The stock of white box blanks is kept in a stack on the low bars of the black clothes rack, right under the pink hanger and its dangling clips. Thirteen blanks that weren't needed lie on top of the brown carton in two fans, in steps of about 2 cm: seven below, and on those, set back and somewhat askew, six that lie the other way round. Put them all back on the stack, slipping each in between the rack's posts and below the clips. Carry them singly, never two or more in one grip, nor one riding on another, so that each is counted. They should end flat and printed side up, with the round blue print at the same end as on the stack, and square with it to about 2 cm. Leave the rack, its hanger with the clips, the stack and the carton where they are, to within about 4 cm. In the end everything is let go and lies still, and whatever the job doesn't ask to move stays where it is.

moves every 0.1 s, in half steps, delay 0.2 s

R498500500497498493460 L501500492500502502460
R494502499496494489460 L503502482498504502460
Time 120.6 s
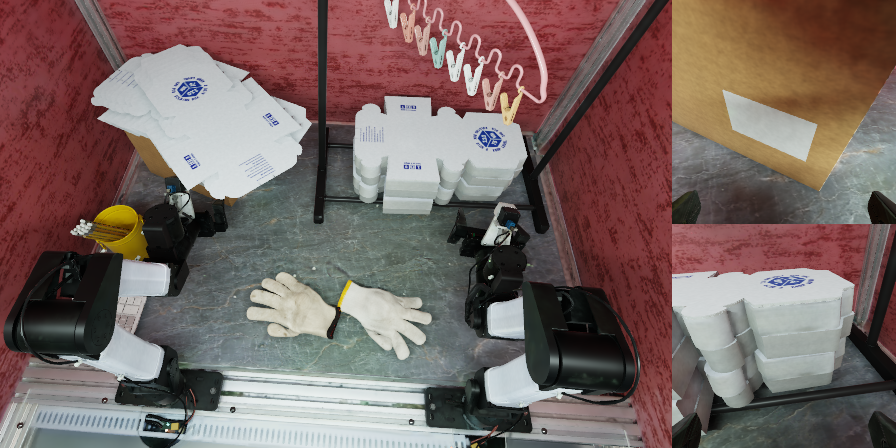C560 R586681360516512598598506483098 L426690378505530595600491498099

R492496497495490479473 L502500460499510508473
R491486494495484469494 L503490444502516514494
R489474490498482461500 L505480434506526525500
R492468489499480455500 L501476433509532534500
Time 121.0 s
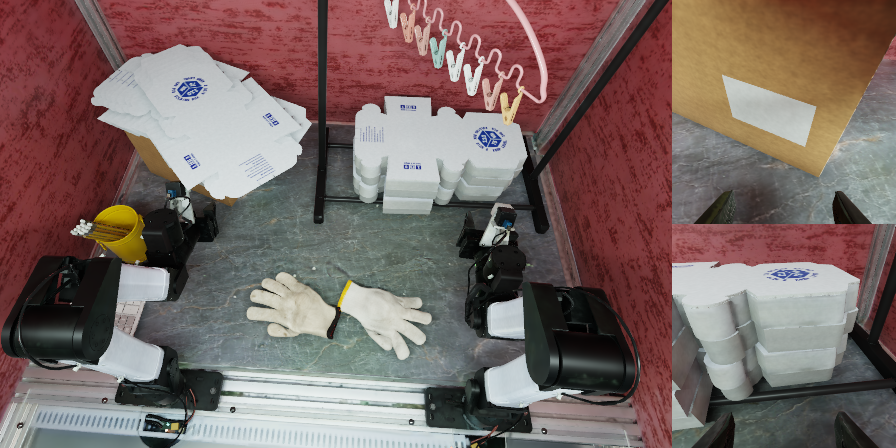C560 R585682360513515598599499486054 L426691373506532594600493496055

R490472488497480453500 L502478438510536538500
R490476486495478453500 L504482440509540542500
R490476486497478453500 L509486447509540542500
R490476486497478453500 L512486449511540542500
